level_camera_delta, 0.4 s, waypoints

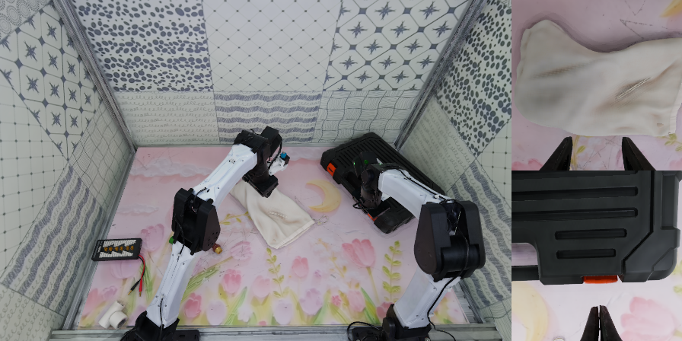R 376 797 497, 29 94 16, 47 1 -89, 0. L 24 757 549, 12 98 13, 65 2 -76, 45. Camera 883, 0 77 64, 100 0 0

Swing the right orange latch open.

R502500499499500499500 L500500500500500500501
